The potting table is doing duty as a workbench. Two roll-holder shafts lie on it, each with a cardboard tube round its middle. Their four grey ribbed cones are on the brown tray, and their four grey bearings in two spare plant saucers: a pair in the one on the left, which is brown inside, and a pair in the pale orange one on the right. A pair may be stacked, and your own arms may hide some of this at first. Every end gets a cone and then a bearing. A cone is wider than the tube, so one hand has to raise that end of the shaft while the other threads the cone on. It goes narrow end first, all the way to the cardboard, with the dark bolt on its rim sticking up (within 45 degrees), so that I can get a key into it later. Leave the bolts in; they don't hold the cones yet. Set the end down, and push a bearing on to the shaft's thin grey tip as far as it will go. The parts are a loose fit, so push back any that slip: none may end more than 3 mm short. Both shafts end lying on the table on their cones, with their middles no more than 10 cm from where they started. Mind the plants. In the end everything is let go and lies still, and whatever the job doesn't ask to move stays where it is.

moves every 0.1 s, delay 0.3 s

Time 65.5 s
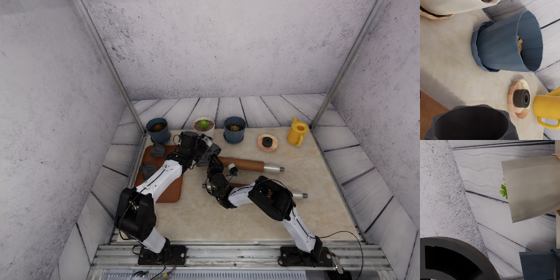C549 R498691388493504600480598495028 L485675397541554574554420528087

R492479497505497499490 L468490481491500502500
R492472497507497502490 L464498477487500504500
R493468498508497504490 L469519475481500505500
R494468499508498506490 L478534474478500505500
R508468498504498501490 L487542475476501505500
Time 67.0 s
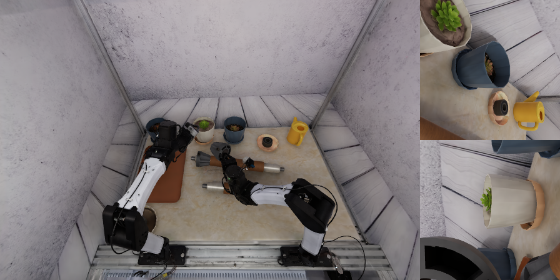C549 R516683383485525596518596477028 L471652397544543579555418514088

R534513494487494491490 L516562483488515512500
R535515493485493492490 L516566485488515513500
R533515493486493493490 L515567485486513513500
R538511493486494496490 L516569484486514513500
R539510492486493498490 L516569484487514514500
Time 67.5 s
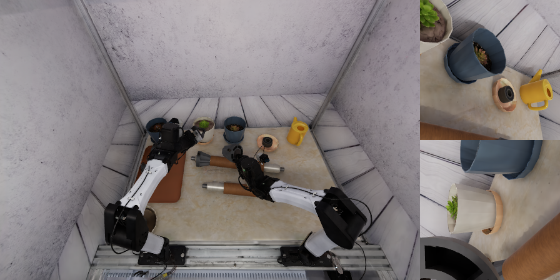C549 R531684381483544588537586464027 L478654396553539575566425493088

R535511491486492498490 L514567484487514513500
R537512491485492499490 L515569484486514513500
R536513490484491501490 L515569483487514514500
R535512490484490502490 L514568483486514514500
R535508490485490504490 L515569482487515514500
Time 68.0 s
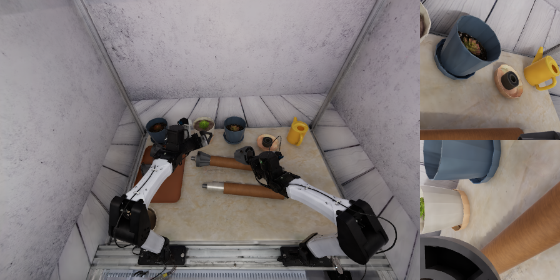C549 R547686379479560577544576453027 L485658397560539570571435475088

R534503491486490506490 L514569482487515514500
R529498493488489507490 L514567482487514514500
R529496493490490509490 L515566481487515514500
R529498492490489510490 L515566481488515515500
R525503491490490510490 L514563482488514514500
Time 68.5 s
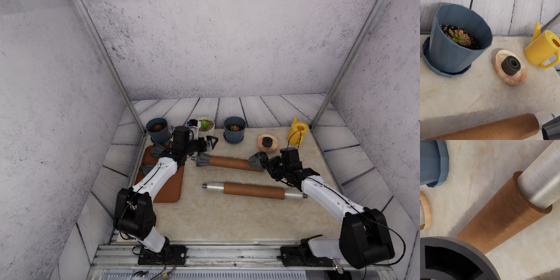C549 R566692375475575561546565440027 L493664397567540563573447457088

R526507491490490513490 L514560483489515514500
R526512490489491515490 L515557483490516515500
R523512490490492516490 L513554483489514514500
R524511489492493519490 L514557481489515515500
R523509489494494522490 L514560480489516516500
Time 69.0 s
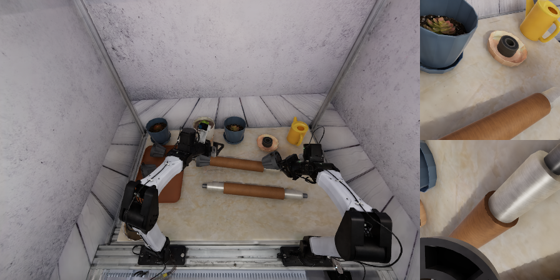C549 R582692373466578553544563436027 L500671396572543554569460440088

R517506490496494522490 L511561479487514515500
R519507490497496525490 L511564478486515516500
R519506489499497529490 L512565477487516517500
R513504490499497528490 L509562477486514516500
R517504489499499530490 L510563475486514517500
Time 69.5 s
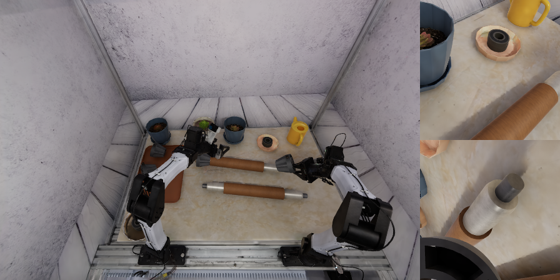C549 R598697371456576548536564432027 L508674397576545547561477424088

R517502488500499533490 L510564474486515518500
R511498490501499532490 L508562475485513517500
R500496490500499527490 L509565474485515518500
R487491491499499522490 L510568473486517520500
R480487494499499521490 L513570473488519521500
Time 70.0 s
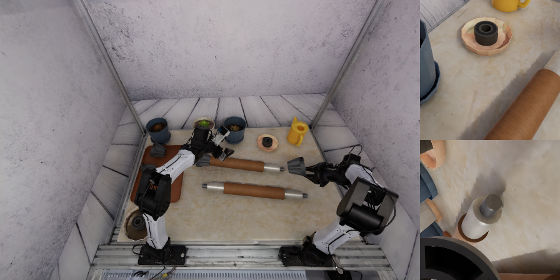C549 R612703369444566550523570432027 L516678398578549540549494413088

R481488495498499520490 L506566471485515518500
R483489496498500520490 L505567469485515519500
R483490496497500519490 L505567470486516521500
R484491496497500518490 L509567471488518522500
R486493496497501516490 L503565469485514520500
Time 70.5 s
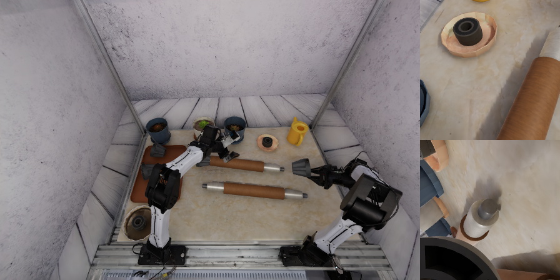C549 R615704368441562551519572434027 L525684398578554532531511405088

R489492496498501513490 L499567467484513521500
R492492497499501509490 L496566469484511521500
R494494498499501506490 L496564471484511521500
R497498498499500504490 L491562470482507519500
L490562468481506519500
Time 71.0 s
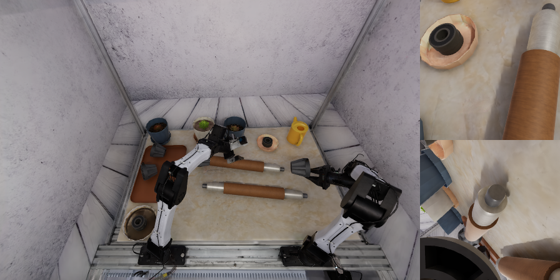C549 R612703367434556550511573433027 L534689397577560524510525404088

L488561468480505518500
L489560471481505518500
L489560470481505518500
L489560469481504519500
L488560469480504519500
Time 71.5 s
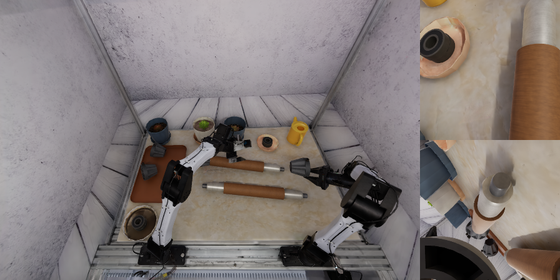C549 R610702367431552549506573432027 L538692397574564520498532405088

L486558469480503518500
L483557469478501516500
L480556469477499516500
L480554470477498515500
L480554470477498515500
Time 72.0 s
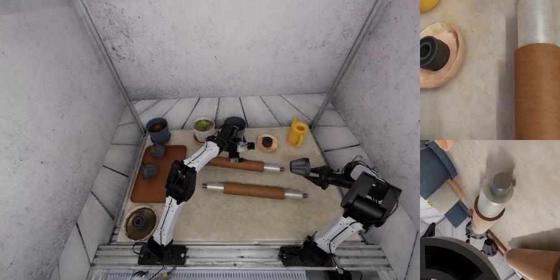C549 R610701367431552550507573432027 L541695397572566518489537408088

L481553470477498514500
L481550471478498514500
L482540473481498512500
L484528475484498510500
L487518479487499507500
